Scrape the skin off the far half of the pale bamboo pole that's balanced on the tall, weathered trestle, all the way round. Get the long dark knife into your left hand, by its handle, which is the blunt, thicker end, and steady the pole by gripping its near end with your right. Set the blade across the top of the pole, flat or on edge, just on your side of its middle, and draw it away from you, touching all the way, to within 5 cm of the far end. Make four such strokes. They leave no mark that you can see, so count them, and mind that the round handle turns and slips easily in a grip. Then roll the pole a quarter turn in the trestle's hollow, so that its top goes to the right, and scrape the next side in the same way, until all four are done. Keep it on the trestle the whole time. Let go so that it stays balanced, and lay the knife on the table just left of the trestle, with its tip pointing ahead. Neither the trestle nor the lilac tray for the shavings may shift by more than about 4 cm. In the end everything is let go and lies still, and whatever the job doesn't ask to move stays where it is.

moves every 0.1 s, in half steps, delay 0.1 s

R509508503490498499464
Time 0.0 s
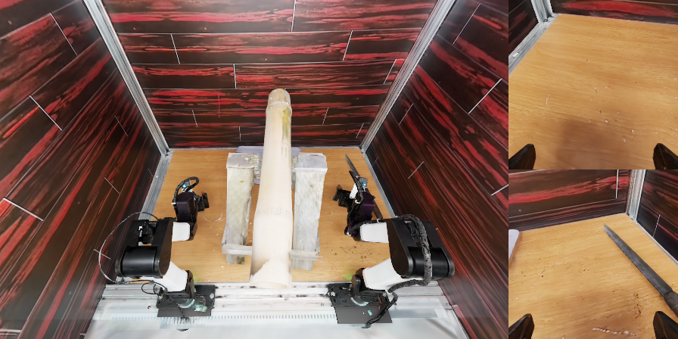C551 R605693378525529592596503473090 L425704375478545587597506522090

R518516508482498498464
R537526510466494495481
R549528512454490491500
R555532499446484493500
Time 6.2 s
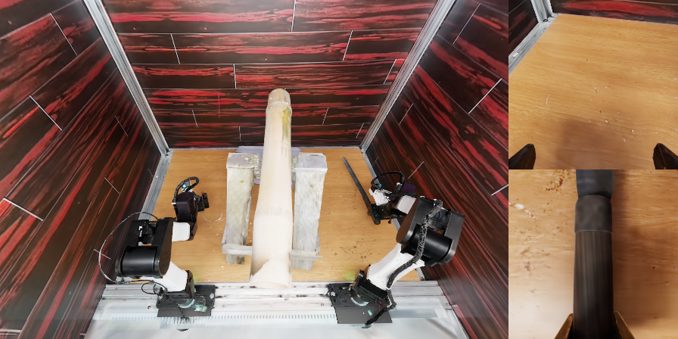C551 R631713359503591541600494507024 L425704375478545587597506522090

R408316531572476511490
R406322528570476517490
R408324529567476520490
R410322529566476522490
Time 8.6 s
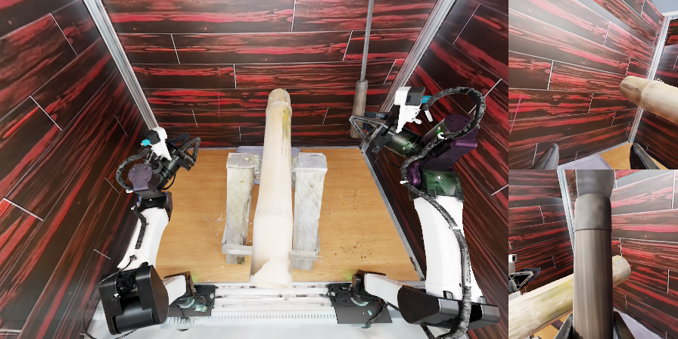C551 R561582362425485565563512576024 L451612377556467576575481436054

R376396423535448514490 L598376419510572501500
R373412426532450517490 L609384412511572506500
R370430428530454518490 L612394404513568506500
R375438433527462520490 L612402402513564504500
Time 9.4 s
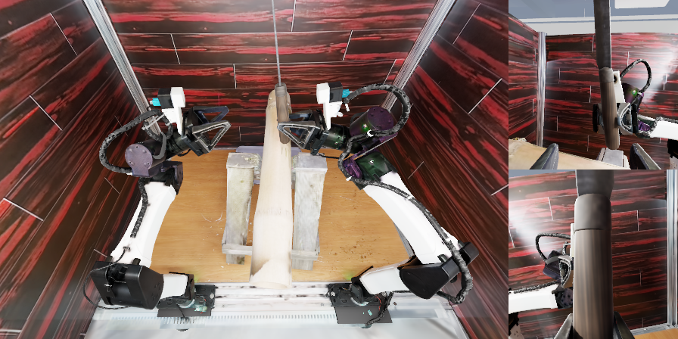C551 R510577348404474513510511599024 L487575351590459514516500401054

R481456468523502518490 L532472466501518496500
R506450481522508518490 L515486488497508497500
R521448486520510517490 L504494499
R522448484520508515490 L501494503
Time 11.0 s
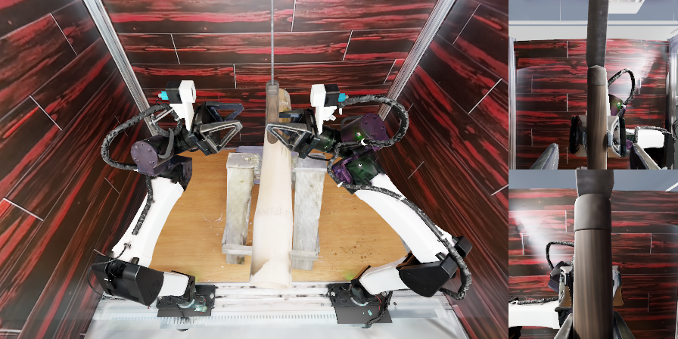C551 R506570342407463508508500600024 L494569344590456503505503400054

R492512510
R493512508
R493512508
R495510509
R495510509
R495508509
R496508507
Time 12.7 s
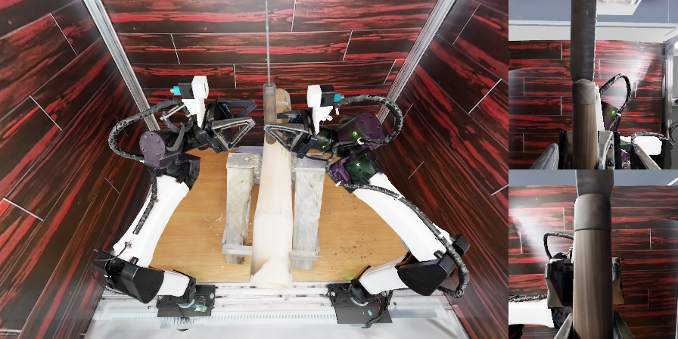C551 R505572344407465509508502600024 L502566343590456500501502400054

L546482520501492498500
L539484515500492500500
L525486513500492500500
L518488508502494501500
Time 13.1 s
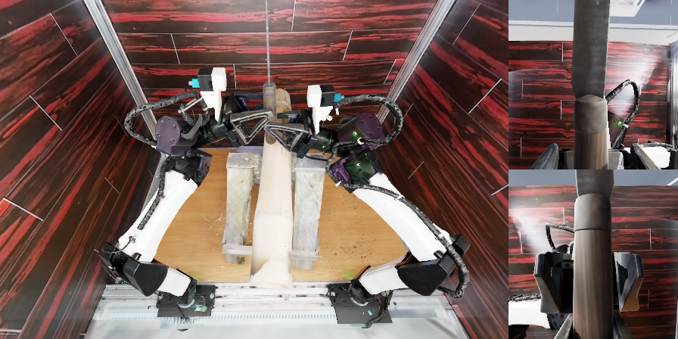C551 R505572344407465509508502600024 L510563344589455501502501400054

L509492505503494499500
L508496503
hold
hold
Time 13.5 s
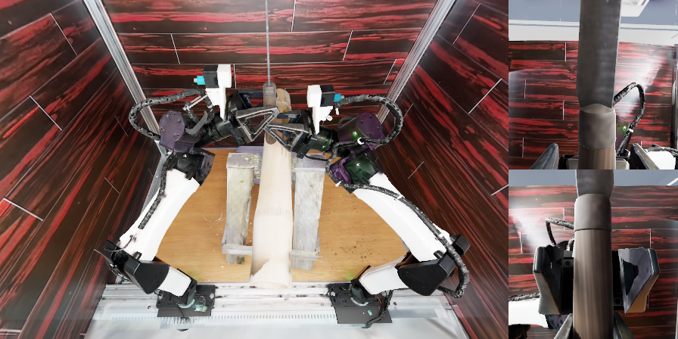C551 R505572344407465509508502600024 L512562345589455503504500400054

hold
L499496497
L499496497
L499496497
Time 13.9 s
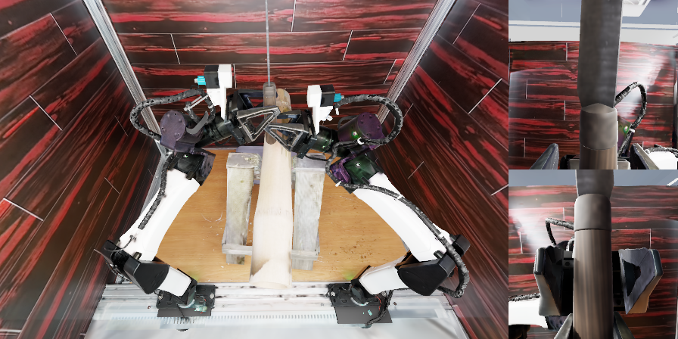C551 R505572344407465509508502600024 L512562345589455504504501400054

L499496497
L499498497
hold
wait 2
L499500496502500501487
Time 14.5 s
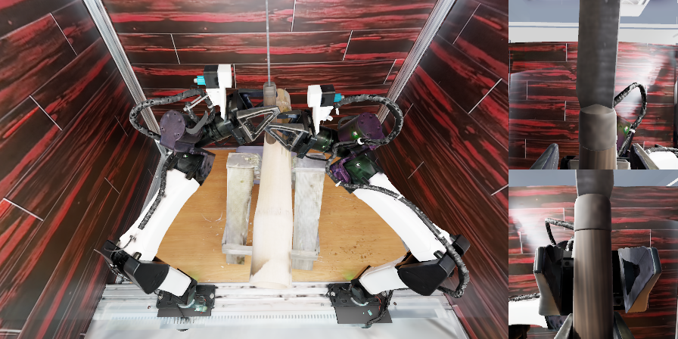C551 R505572344407465508508502600024 L512562345589455504505501400054

L500500494502500501486
L500500494502500501460
L499500496500502500460
L499500497500500500476
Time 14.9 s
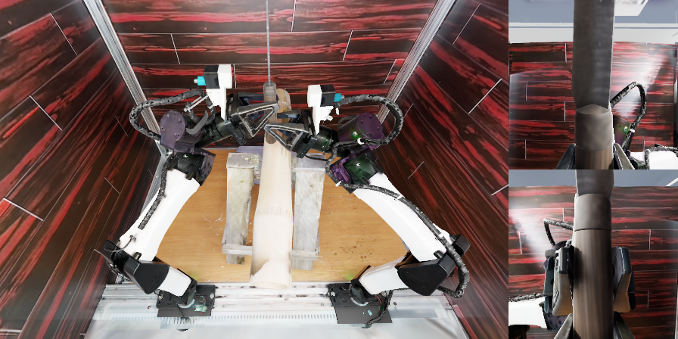C551 R505572344407465509509502600024 L512562345589455503505502400025

L499500497500500500476
L499500497500500500476
R501500498500500500526
R501500498500500500526
R501500498500500500522
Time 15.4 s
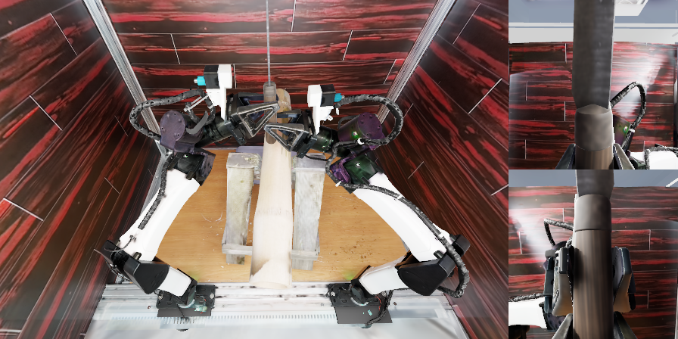C551 R505571344407464509509501600038 L512562345589455503505502400025

R500506500
R497508501
R497508501
R515514501
R532520500 L497498497
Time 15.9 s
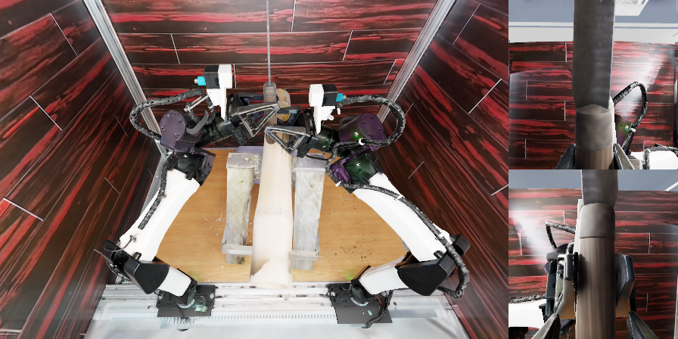C551 R506571343407463509509500600049 L512562345589455503505502400025

R564516498 L497498495
R590504496 L497498495
R576502475516504490540 L497496495
R549508453532508481540 L497496495
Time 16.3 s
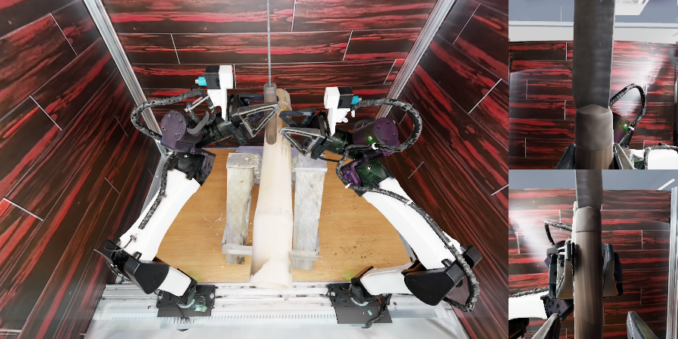C551 R516572345408464513513501599058 L512563345589455503505502400025

R520520433543512472521 L497494495
R511534436549516468500 L496494494
R500542437550516464500 L497494495
R494546435551516462500 L497494495
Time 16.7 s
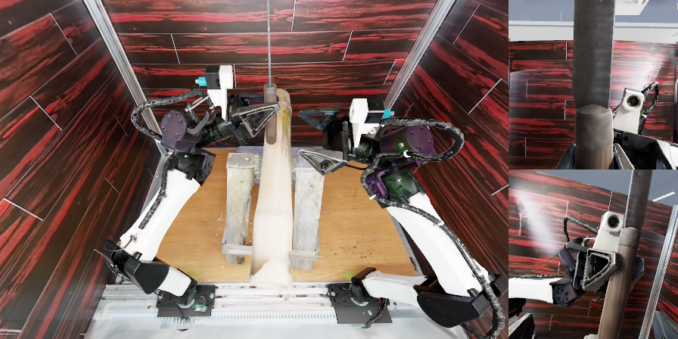C551 R522570333406469511519478596089 L512563345589455504505501400025

R490544427553512461500 L497494495
R492542422555512461500 L497496495
R493542418556508459500 L497496495
R493546418556506459500 L499496497
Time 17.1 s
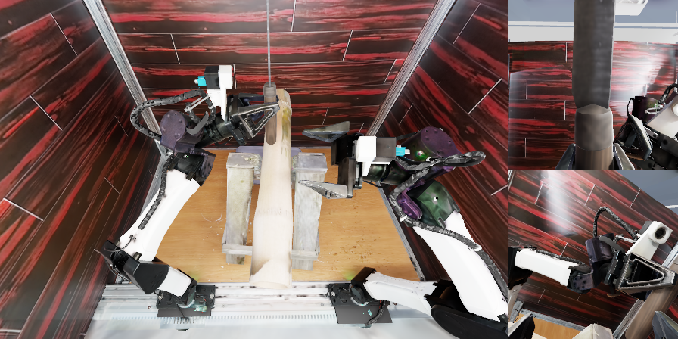C551 R522571317402480506516449584089 L512563345589455503505502400025

R496556423554504457500
R497566427553502454500
R499576441552502452500
R498582449552502450500
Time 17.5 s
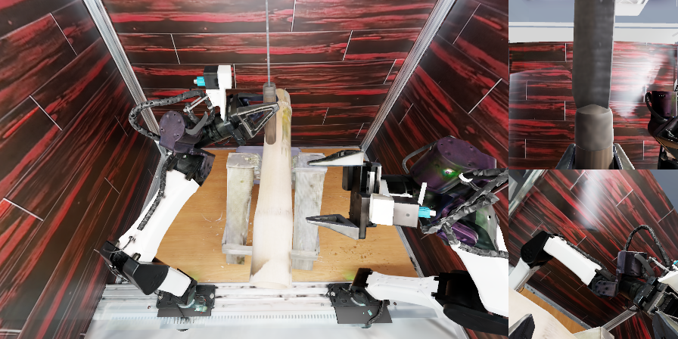C551 R522573298400494498503425566089 L512562345589455503505502400025

R493592464553502448500
R490598472554502446500
R484602484556504445500
R482600485557504447500
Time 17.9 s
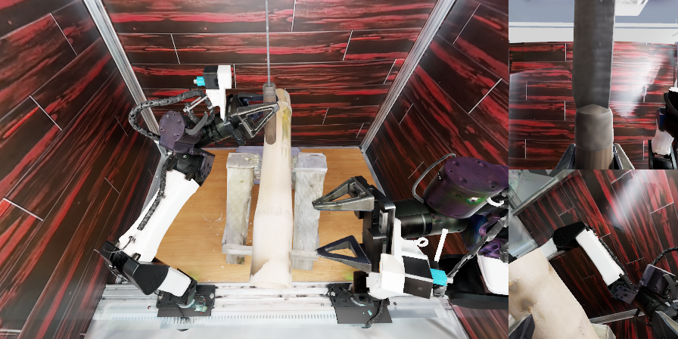C551 R523581286401514493484411544089 L512562345589455503505502400025

R485592489560504452500
R487584487561504457500
R489564494555506468500 L501502503
R489548501546506475500 L501502503
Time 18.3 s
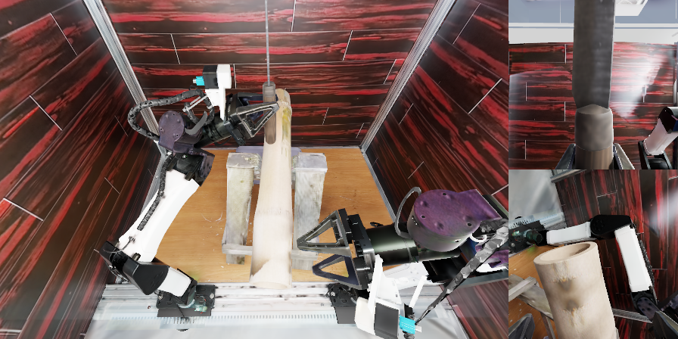C551 R520593278408538496462409517089 L512562344589455503505503400025

R494526513532508485500 L501502503
R493514515520508492500
R492508510510506495500
R491506503506502496500
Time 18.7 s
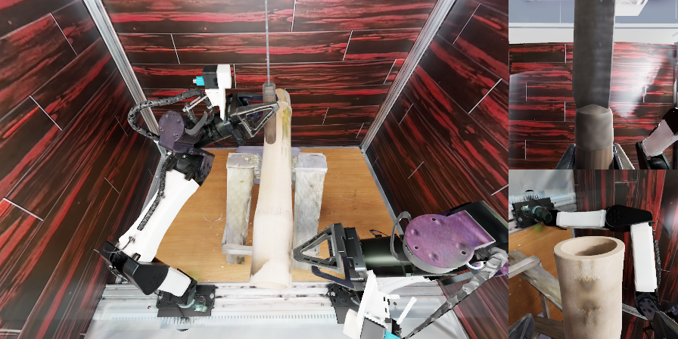C551 R520597279411545505456410504089 L512562344589455503505503400025

R490504499
R489504496
R489504494
R495504496
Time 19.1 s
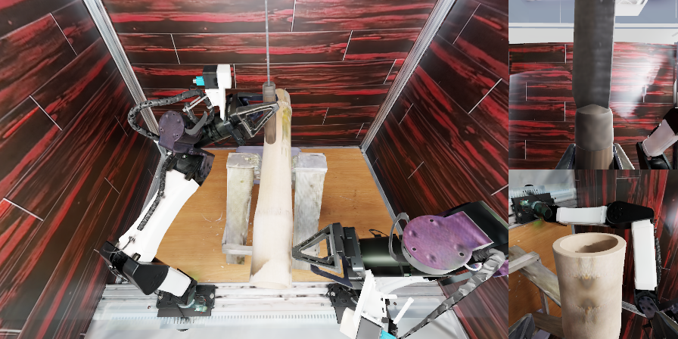C551 R520597279411545507455411502089 L512562344589455503505503400025

hold
hold
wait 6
R492504499499500497500 L495502503506494502490
R483506501497500495500 L490500505511488504490
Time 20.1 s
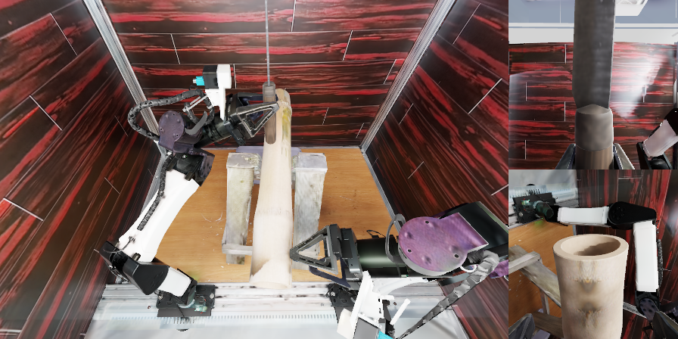C551 R519598279412546507454411502089 L512562344589455503505503400025

R470516501497500489500 L478498510523476506490
R460526499499500485500 L468494506534468507490
R456534500498500480500 L456490505544462508490
R458534501499500478500 L449484494547460509490
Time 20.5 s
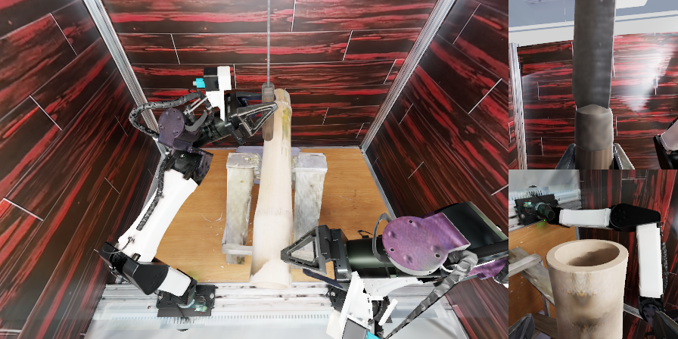C551 R515599278414550506450413503089 L510563348590458508514512402025

R463532505498500480500 L446480486552458509490
R466532506498500480500 L445480482553458511490
R473534506498500480500 L446484484553458511490
R473532506497498482500 L446488491551458513490
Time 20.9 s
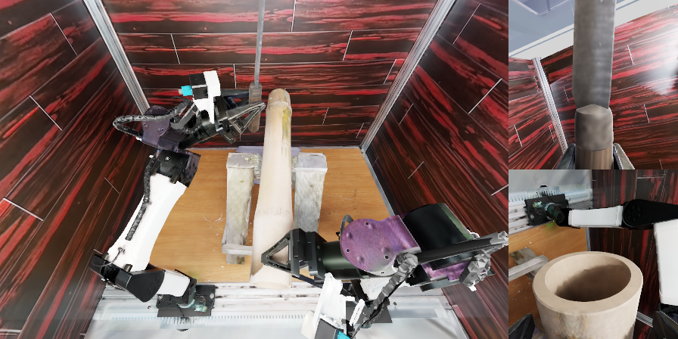C551 R508603279418558506443418503089 L502561349590460516531535412025

R473534504497498482500 L449494494548458514490
R477534505497500482500 L449498496546458515490
R480530502499500485500 L449500496546458515490
R484528503498500487500 L446504497544458514490
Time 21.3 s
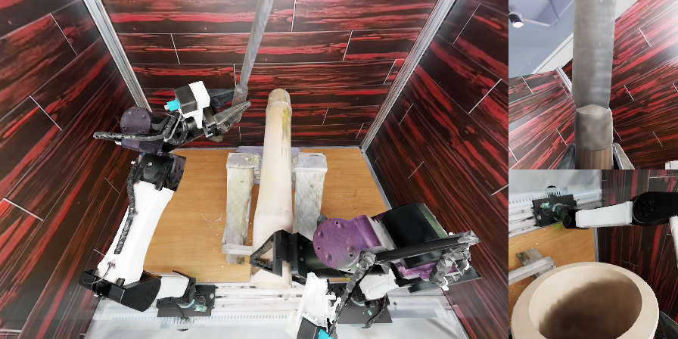C551 R503607279423563505437422504089 L493557349589461524544558432025

R488524504499500489500 L446508499542458514490
R489520507499500491500 L447510501539456515490
R492516506498500493500 L447510501540456513490
R494512504500500494500 L443510500540456513490
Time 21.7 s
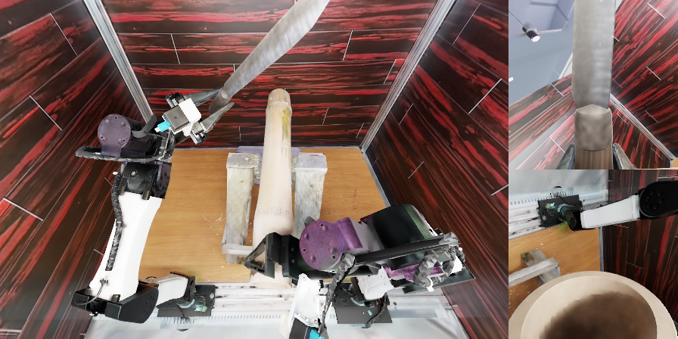C551 R502609279425566505434425504089 L484555347586460532551575458025

R497510503 L442510502539456511490
R497510503 L443506500541456509490
R497512503499500496460 L448506498543456510490
R497512503499502496460 L448506498543456510490
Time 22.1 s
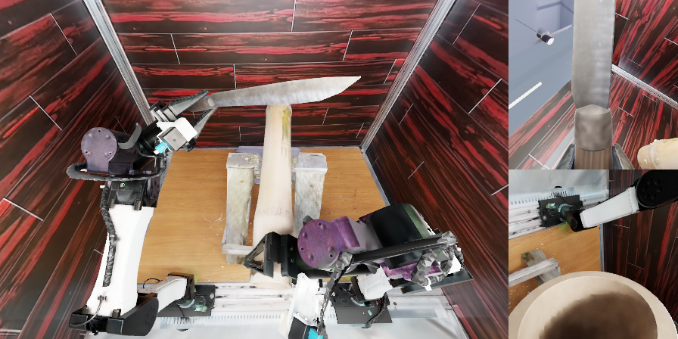C551 R502609279425566505434425504082 L475556346582459541550585485025

R497510503499502496460 L449506496543454510490
R497510503499502496460 L450506498543454510490
R497510503499502496460 L450508498543454510490
R497510503 L452508499543454510490
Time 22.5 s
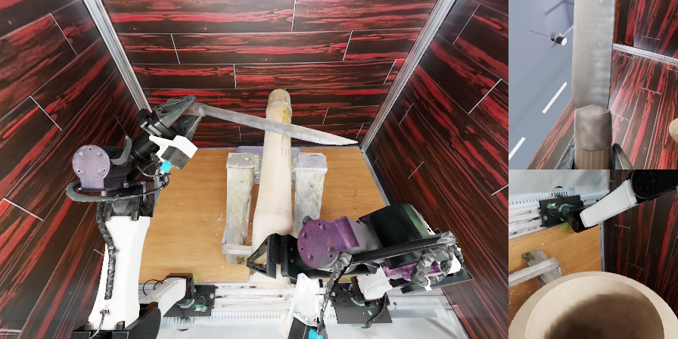C551 R501610279426567505433425504076 L468556344576456547543589514025

R497508503 L452512499543452510490
R499506504 L452512499543452510490
R501504503 L453512497542450512490
R503502503 L453512497542450512490
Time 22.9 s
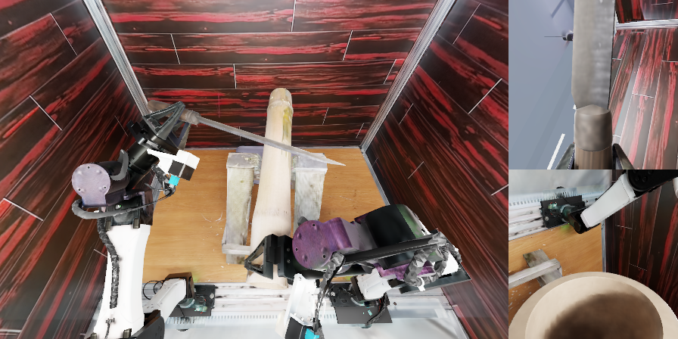C551 R501611279427568504432426504076 L462558341570451552530586540025

R505500504 L453514495541450511490
R505500504 L453516495541450511490
R505500504 L459512497535456509490
R506500502 L463508498530462506490
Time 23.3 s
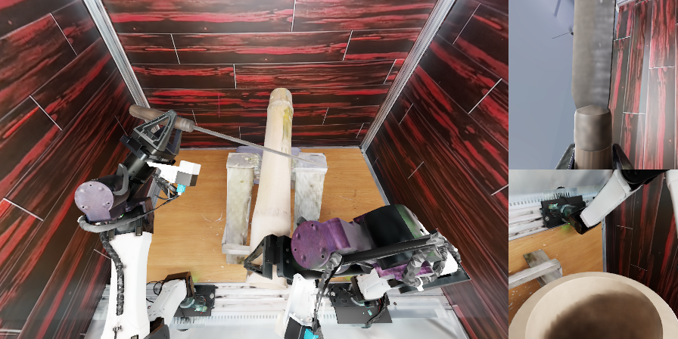C551 R500611279427568504432426504076 L457561339563447556511578561025

R506500502 L470502501519474500490
R506500502 L476502503509482497490
R506500502 L480500504504488493490
R504500501 L484502505501490492490
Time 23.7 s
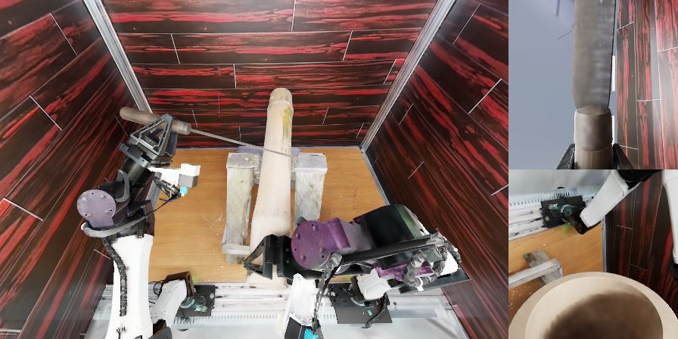C551 R500611279427568504432426504076 L455561337561444557501572570025

R504500501 L484502505501492492490
R504500501 L484504505499492491490
R504500501 L485504506499494491490
R504500501 L490502505498496493490
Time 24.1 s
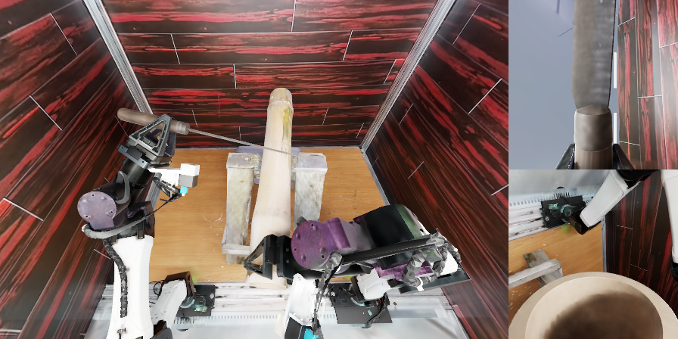C551 R500611279427568504432427504076 L454561337558443558500571571025

R504500501 L494500504
R504500501
R504500501
R504500501
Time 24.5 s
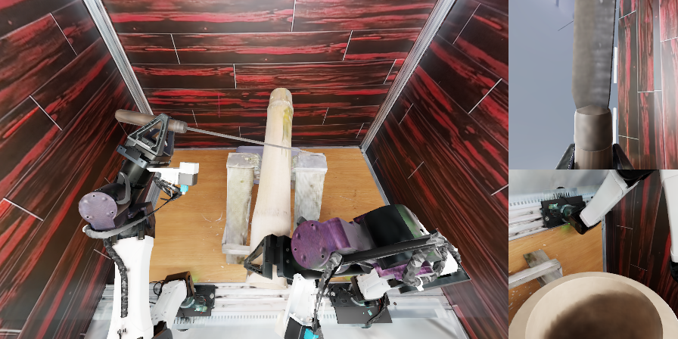C551 R500611279427568504432426504076 L453561338556441559500571571025

R504500501
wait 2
R504498499 L503540505
R506496500 L503578509
R506492500 L503610518
R509490499 L504610518
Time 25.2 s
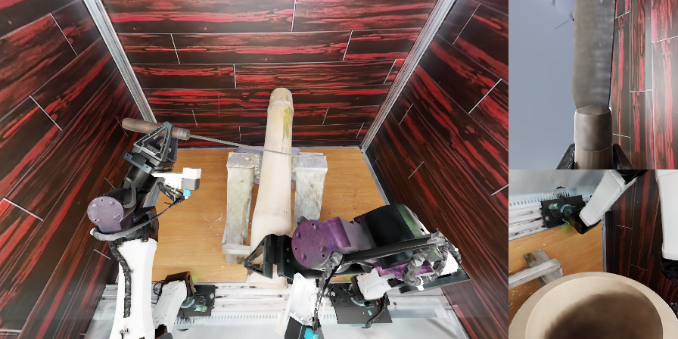C551 R501611279427568504432426504076 L452571340555443561501574568025

R506492500 L509576537511500504490
R500496500 L515544551515500505490
L520506593520498509490
R496498499 L521504642514496509490
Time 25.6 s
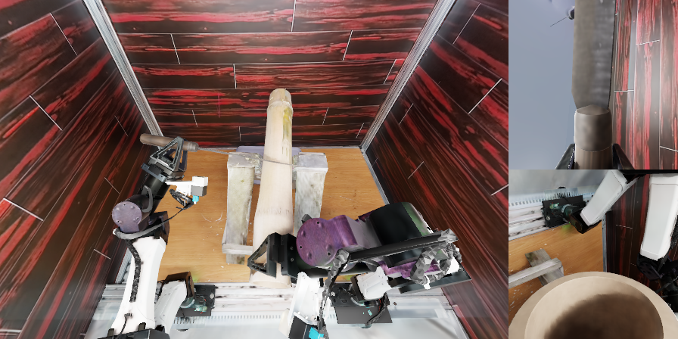C551 R502610279427568504432427504076 L453584347555442560505574567025

R496496499 L520498675511494510490
R496496499 L519494679513490513490
R494500498 L521488673515490513490
R491504497 L523480668518492515490
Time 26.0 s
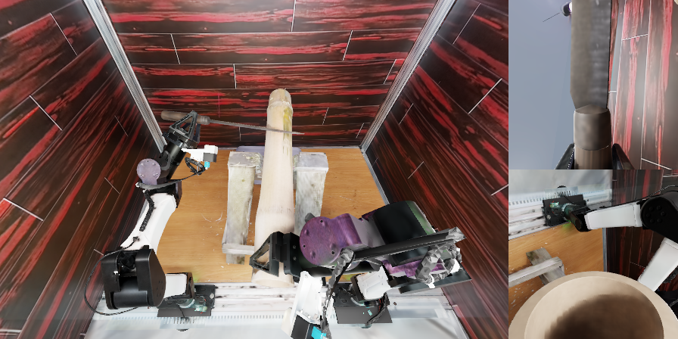C551 R503609280427568505432426505076 L455586379554443562507576564025

R489504494 L523484674515492513490
R489504496 L525490679511494512490
R491504497 L526494671508496509490
R492504497 L524496662504496508490
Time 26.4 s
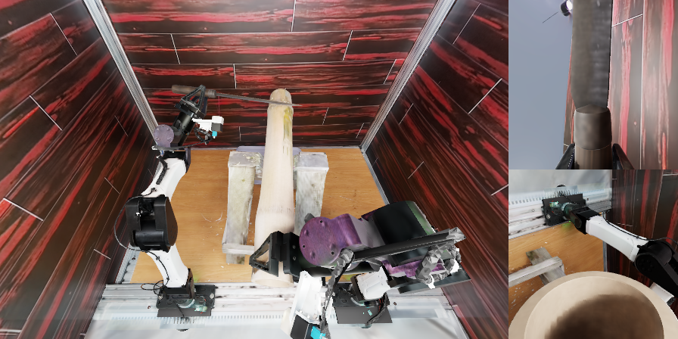C551 R503609280427568505432427505076 L457583408555441559503572569025

R495502496 L521462623498498506490
R495502496 L518426586496500507490
R496502499 L510412501494500504490
L504418432494500504490
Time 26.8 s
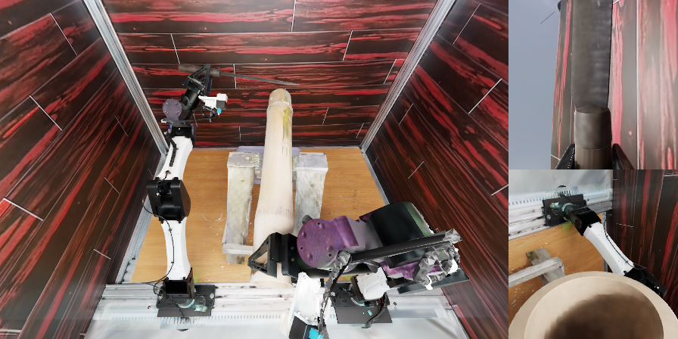C551 R502610279427568505432427505076 L459576428555440558501570572025

L499458369491502503490
L495456313
L493446266515502505490
L491430242528504505490
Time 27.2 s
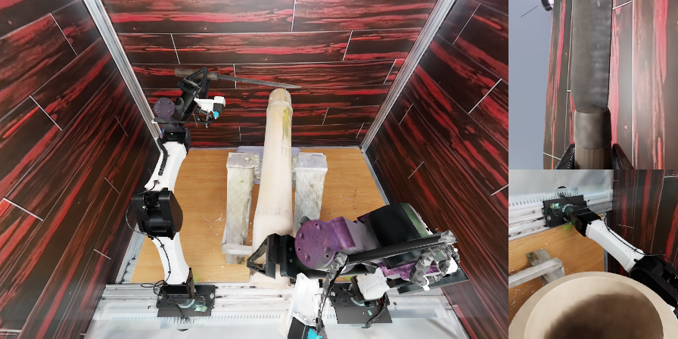C551 R502610279427568505432427505076 L458576415554450567501581559025

L489436241532504504490
L489454254528504505490
R502496501 L494478269519506506490
R502496501 L495494279513508506490
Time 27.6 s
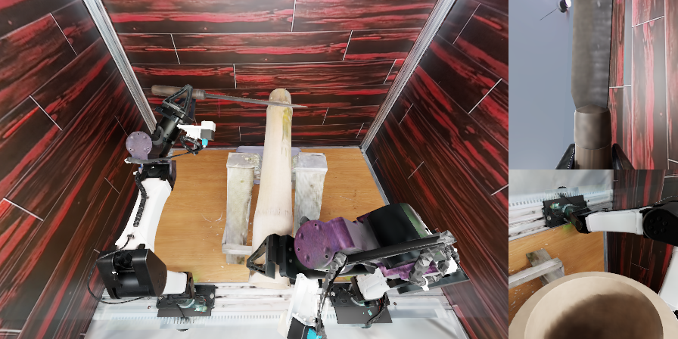C551 R502610279427568505432427505076 L454569375552443564500575566025

R502496501 L498520310508510507490
R502496501 L502546341502510507490
R502496501 L509570415498510506490
R502496501 L513584473494510504490
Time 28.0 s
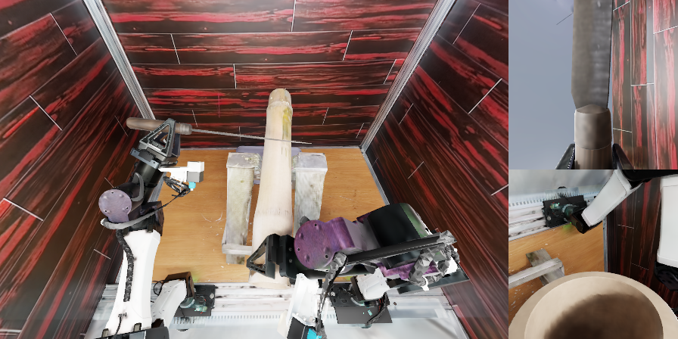C551 R502610279427568505432427505076 L452571342552439560499570572025

R502496501 L515576520498510506490
R502496501 L513576551496508505490
R502496501 L519540584502508507490
L526510607508506507490
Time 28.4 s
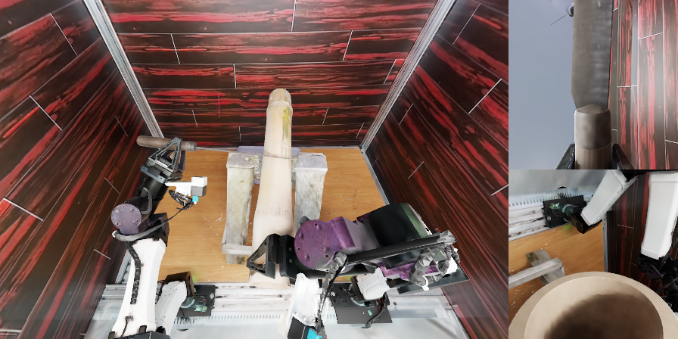C551 R502610279427568504432427505076 L451584346553442562501573568025

L526488633511502510490
L522484649513496511490
L519486654513494511490
L521482648517492512490
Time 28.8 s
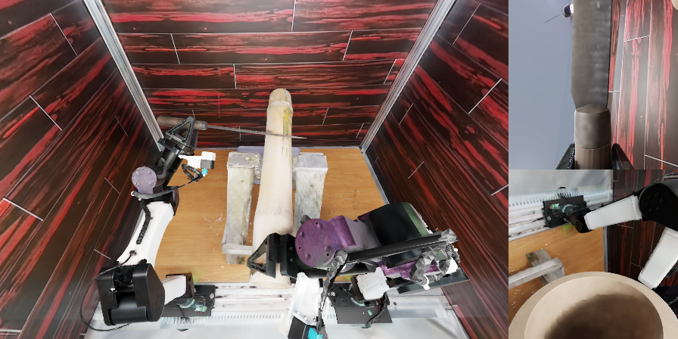C551 R502610279427568504432427505076 L454587372555443562506576564025

L522482649515494511490
L524484651513494511490
L523486653511496510490
L523490659508496509490
